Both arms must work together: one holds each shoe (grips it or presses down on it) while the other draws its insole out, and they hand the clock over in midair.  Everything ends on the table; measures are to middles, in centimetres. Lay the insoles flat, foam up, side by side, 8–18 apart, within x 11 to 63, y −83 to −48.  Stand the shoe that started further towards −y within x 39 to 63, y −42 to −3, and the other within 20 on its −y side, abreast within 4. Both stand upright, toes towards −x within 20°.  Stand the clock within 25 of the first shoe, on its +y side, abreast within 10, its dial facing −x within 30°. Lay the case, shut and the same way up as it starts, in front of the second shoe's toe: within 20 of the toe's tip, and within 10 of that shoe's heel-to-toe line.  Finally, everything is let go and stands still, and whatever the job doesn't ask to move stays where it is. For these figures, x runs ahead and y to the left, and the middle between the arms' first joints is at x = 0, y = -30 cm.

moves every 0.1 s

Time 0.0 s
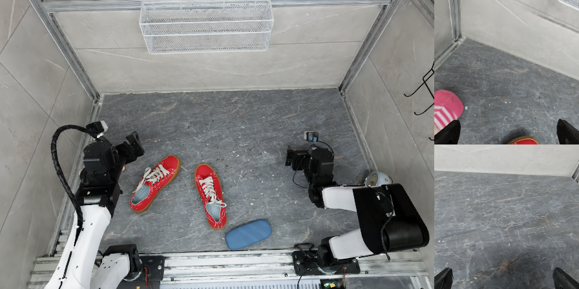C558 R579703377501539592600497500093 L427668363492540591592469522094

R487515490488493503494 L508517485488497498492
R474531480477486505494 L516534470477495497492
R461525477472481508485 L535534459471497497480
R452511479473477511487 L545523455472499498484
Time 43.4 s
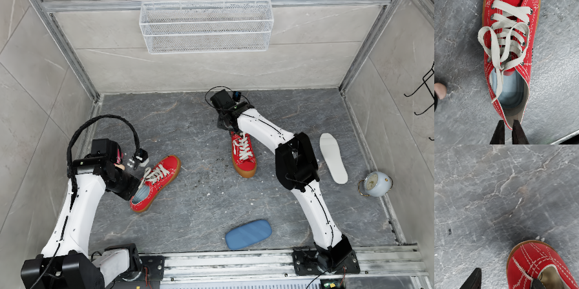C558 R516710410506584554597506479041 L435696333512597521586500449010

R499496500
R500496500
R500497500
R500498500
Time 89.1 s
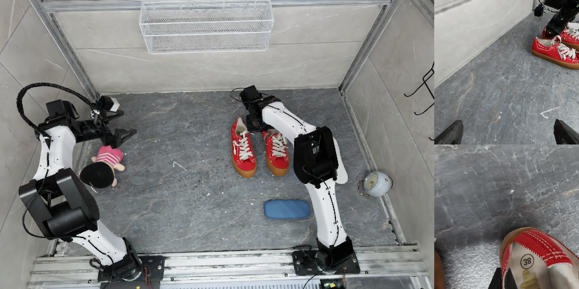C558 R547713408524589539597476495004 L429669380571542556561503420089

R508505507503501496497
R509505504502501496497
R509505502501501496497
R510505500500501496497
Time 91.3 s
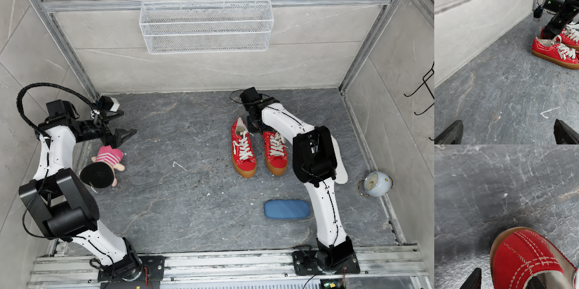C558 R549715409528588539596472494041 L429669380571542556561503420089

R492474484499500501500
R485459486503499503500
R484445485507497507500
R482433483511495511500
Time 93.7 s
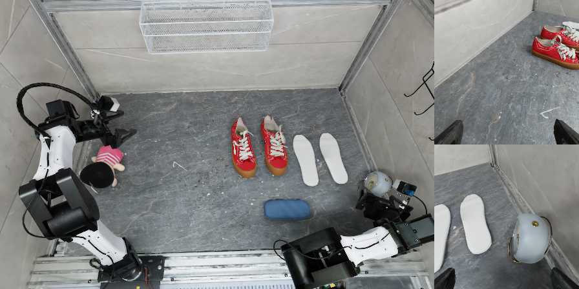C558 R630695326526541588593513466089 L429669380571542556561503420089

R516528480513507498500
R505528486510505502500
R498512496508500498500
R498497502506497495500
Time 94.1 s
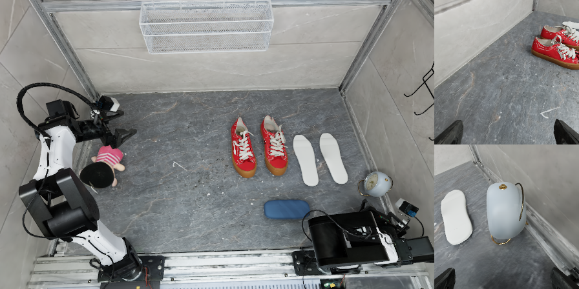C558 R634707320531539586588523458089 L429669380571542556561503420089

R497490504505496493500
R495491505505496495500
R494493504505496496500
R494493504504496496500
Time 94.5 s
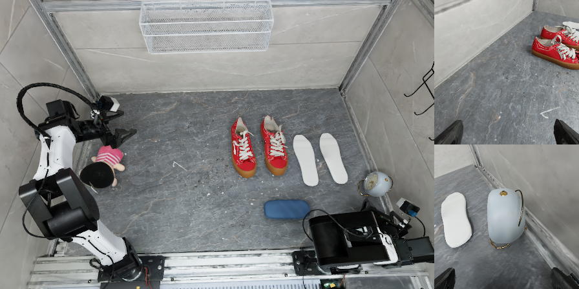C558 R634705321532536588589521459089 L429669380571542556561503420089

R494496503503497497500
R495498503502498499500
R496500502
R498501501
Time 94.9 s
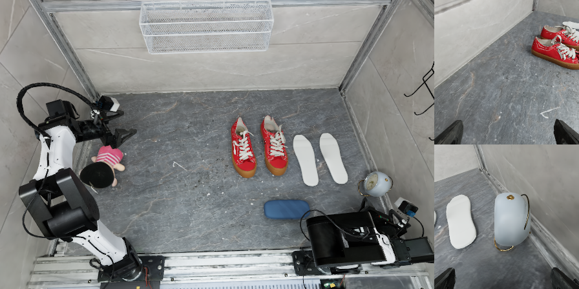C558 R633704321531533589590520462089 L429669380571542556561503420089

hold
hold
hold
R512496503499503495500
R525491506498505489500
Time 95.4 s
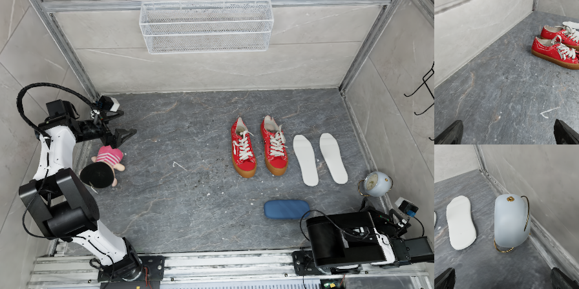C558 R634704322531532589591519462089 L429669380571542556561503420089

R529494513498505489500
R530497518498506491500
R526502521499506494500
R524503522499506495500
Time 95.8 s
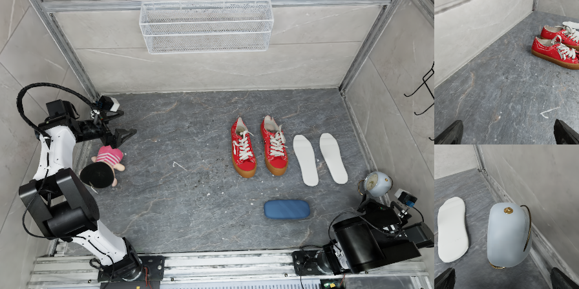C558 R637706329530533589591516463089 L429669380571542556561503420089

R522497513500506493500
R519498511500506495500
R517498511500505496500
R514503512500504498500
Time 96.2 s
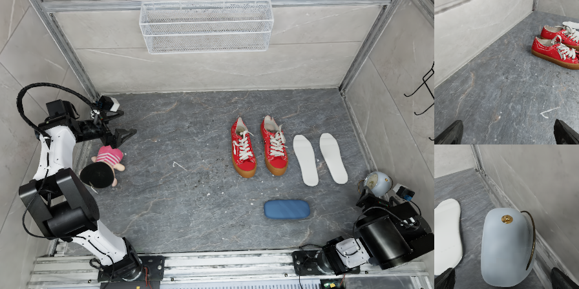C558 R639709334531534589591516462089 L429669380571542556561503420089

R513502511500503498500
R515499508500504497500
R515496508500503496500
R514497508499503497500
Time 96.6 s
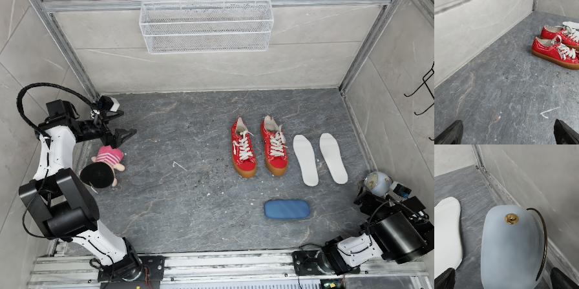C558 R639711336530535589591518463089 L429670380571542556561503420089

R513499508499503498500
R512501507499503498500
R512501505499503498500
R512500505499502498500
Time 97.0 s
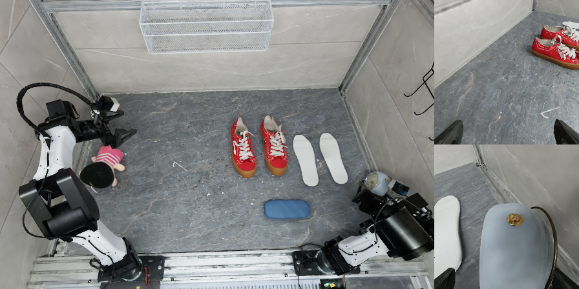C558 R639712338528536589591520463089 L429670380571542556561503420089

R512496504500502496494
R512496503500503496494
R511497502500503497488
R510497502499503497488
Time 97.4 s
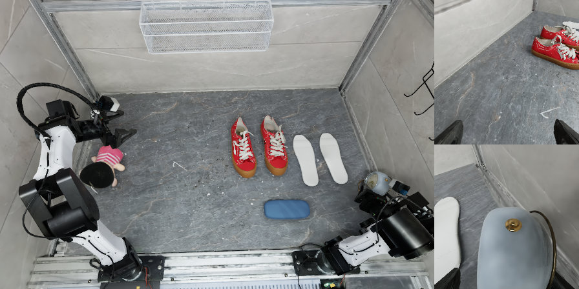C558 R639712339529536589591519463076 L429670380571542556561503420089

R510498501499503497488
R510498501499502497488
R509497501500502498488
R506497501500501498488
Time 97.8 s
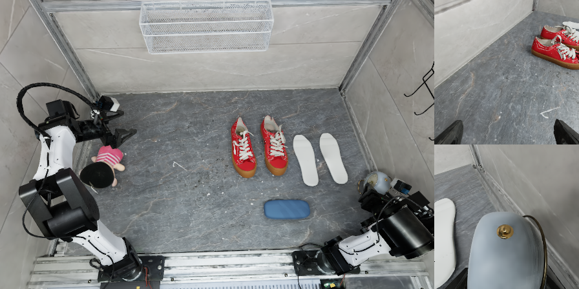C558 R641712339531536588591517461058 L429670380571542556561503420089

R503499500500501499488
R501500500500500499488
R501500500500500500488
R500500500500500500494
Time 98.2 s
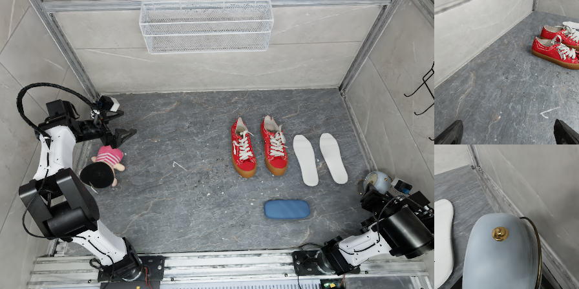C558 R641712339531535588590517461053 L429670380571542556561503420089

R500500500500500500494
R500500500500500500494
R500500500500500500504
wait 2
R490505496497500505500
R481511492495500511500
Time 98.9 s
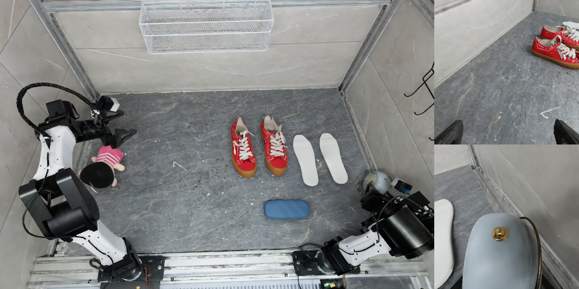C558 R641711339531536588590518461053 L429670380571542556561503420089

R470507488494500512500 L513499497500503500500
R461504486494499513500 L527499494499507500500
R454497489496495509500 L548498489499512500500
R452491492498491507500 L561497484499516500500
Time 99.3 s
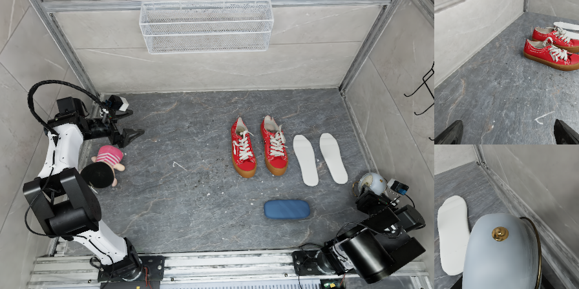C558 R633707336529539587590519461053 L439670380576542549553503415089

R448486498499483503500 L569496479499518500500
R444481503500475500500 L572495477500519501500
R439479511500467498500 L572495476500519501500
R438472517501461496500 L571496476499519501500
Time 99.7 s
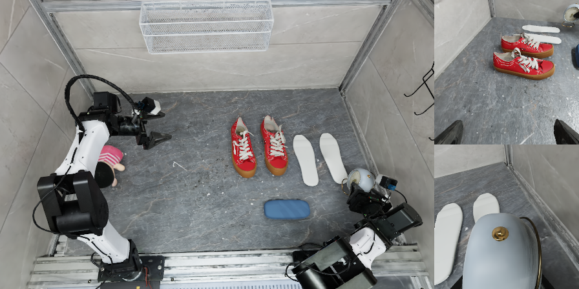C558 R620699337512538592597515481053 L464669375586543529531503405089

R435471520503457493500 L570496477500518501500
R431473519504456492500 L569494479501517501500
R426479517503455492500 L569492482503516500500
R424482515503454492500 L569490485504516500500
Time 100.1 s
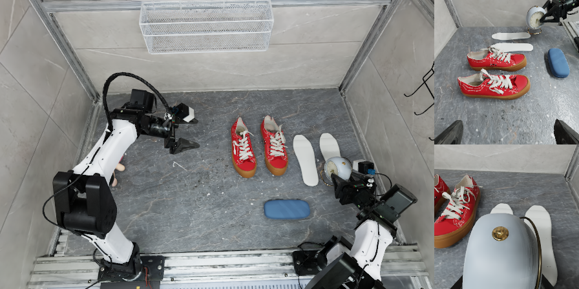C558 R600691344475537589597505525053 L489667367590543509508504400089

R425482512503455493500 L569495487504515500500
R426481509503455493500 L569500487503515500500
R428478508505456493500 L566508486502515500500
R429474507506457493500 L564511487502514500500
